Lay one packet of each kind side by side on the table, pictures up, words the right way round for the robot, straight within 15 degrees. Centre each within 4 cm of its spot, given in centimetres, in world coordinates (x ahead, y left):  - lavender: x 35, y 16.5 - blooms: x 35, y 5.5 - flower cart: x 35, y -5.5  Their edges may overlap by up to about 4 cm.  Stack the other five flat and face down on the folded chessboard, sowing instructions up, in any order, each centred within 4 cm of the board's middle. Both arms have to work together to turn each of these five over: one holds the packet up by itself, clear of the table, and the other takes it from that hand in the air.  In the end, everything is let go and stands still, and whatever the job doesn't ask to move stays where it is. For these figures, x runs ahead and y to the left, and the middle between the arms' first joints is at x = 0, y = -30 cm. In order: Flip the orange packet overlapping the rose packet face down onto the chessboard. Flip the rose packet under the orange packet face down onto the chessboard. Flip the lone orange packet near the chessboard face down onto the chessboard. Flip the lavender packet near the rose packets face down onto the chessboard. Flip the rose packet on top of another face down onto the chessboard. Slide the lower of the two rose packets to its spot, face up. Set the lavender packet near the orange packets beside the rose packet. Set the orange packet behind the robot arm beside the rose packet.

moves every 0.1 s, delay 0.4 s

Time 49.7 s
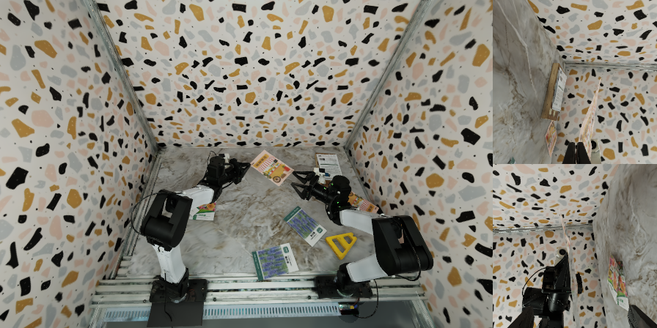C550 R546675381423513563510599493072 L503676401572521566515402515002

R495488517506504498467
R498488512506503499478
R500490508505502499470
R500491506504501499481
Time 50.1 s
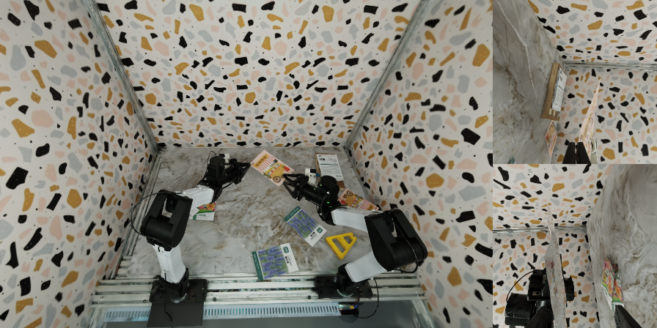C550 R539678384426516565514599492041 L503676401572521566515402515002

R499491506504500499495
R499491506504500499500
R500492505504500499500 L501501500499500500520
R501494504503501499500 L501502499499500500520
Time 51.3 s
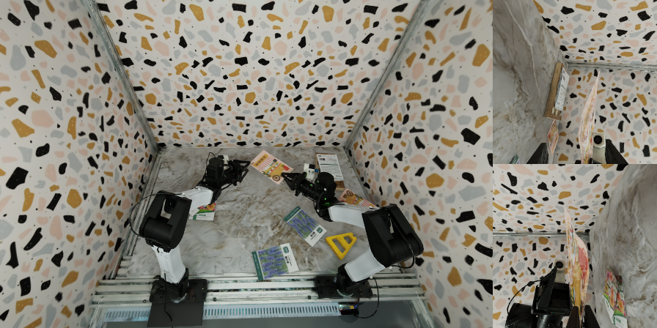C550 R539675388428514568517599498006 L502677398572523565516403517044

R539517505536505452496 L501532417499527505500
R541516508538506447496 L504536414500529505500
R542515512539506443496 L505537412500530505500
R542518513537507440496 L506538411500531506500
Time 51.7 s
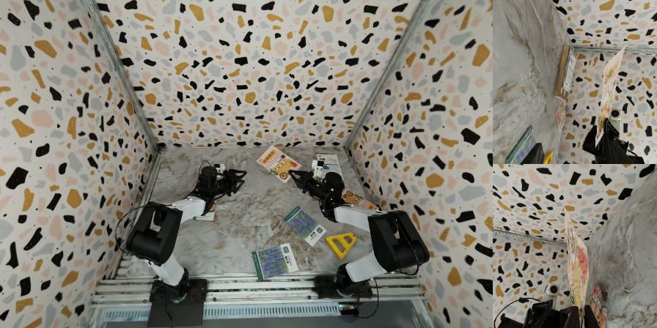C550 R549673389435512575538590519006 L498682380579527555520404518049

R542520513534507438496 L507537409501532506500
R542519513532508436496 L506538409502532506500
R542517513530507434496 L504537416501529505500
R542517513527508433496 L503534424501526505500
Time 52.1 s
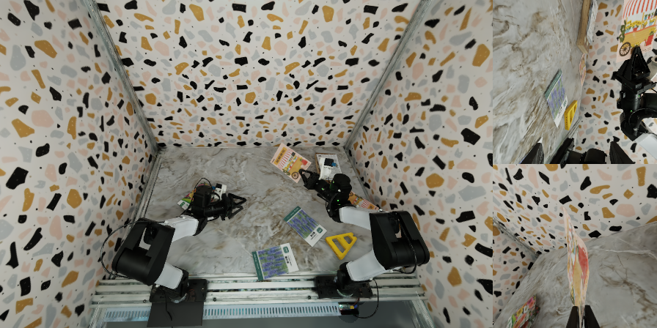C550 R564677395449512585581539544006 L499696350590534527532406513049

R543515514524507432496 L502524445501520503500
R543513515522508432496 L501516461502514502500
R544510516520507431496 L500507480502508500500
R543508517518507430496 L500503490501505500500
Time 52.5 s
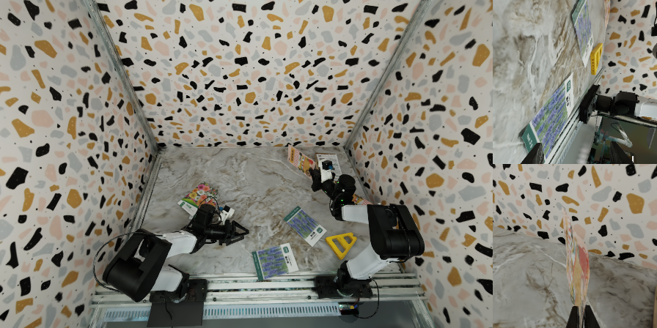C550 R576681400462512591589478540006 L501707325592540502539408504049

R547508519513509435496 L500500497
R550509520510511440496 L501499498
R552510520505514453496 L501499498
R552511519502515464496 L501499498
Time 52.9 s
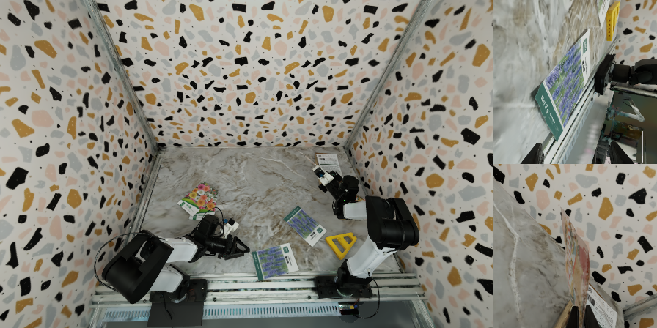C550 R589686405477514596555420524006 L501711316591542493542409499049

R542509514501514478496 L501499498
R534507510500512488496
R520505504500507495496
R511503501500504499496
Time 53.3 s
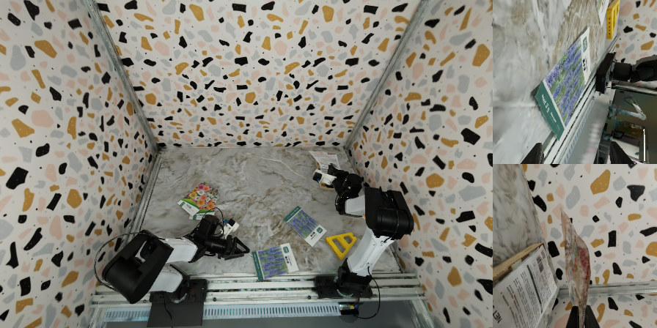C550 R606690413498513599506401513006 L501711316591541492541409498049

R505502499
R503503499
R502504499
R502504499
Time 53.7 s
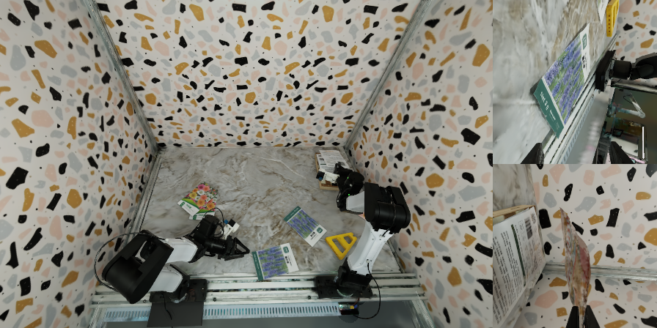C550 R612691415506512599498401512006 L501710315591541491541409498049

R501504499
R501503499
hold
hold
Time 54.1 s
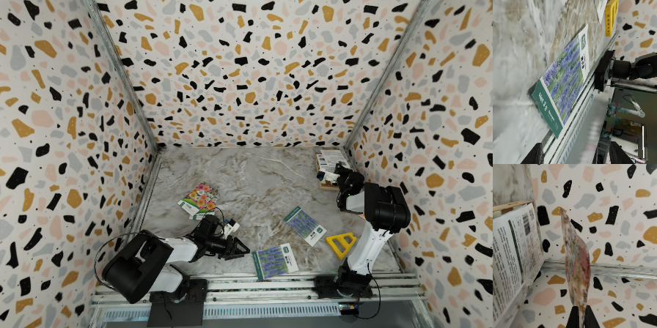C550 R613691415507512599498401512006 L501710315591541491541409497049

hold
hold
hold
R499515499499500500496 L502504501
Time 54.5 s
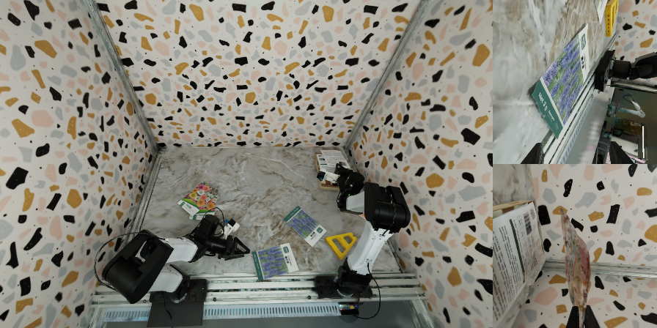C550 R613691415507512599499401512006 L501710315591541491541409498049

R500529499498500500496 L504509502500502500500
R499538499492500501496 L505511502
R499536498488500501496 L506510504503503498500
R499525497486500501496 L507505504505503497500
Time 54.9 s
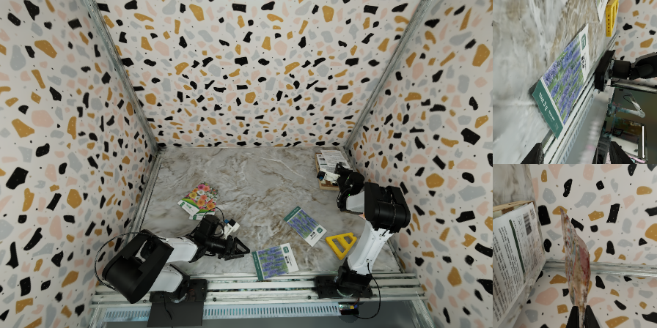C550 R613693416507512599500401512006 L501711315590542490542409499049

R499524496482500501496 L507504504505502497500
R499518496482500501496 L506502503505501496500
R499508496485499500496 L505504503504500497500
R499495499487499499518 L505507502503500498500
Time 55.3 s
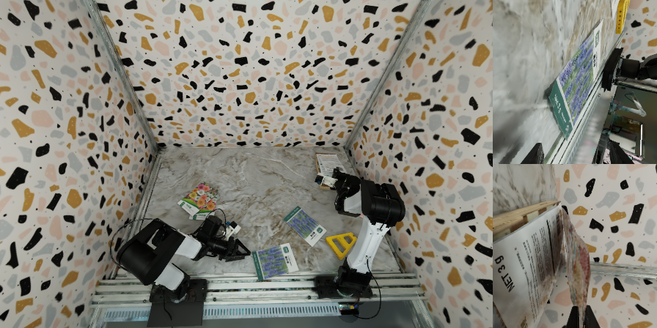C550 R613704415507523597502403523006 L502716315589543487543410500049

R499489502487499499518 L505510501
R498488492488499499528 L507508500
R497489480489499499515 L508508500
R495487464491499499521 L513508499500496502500
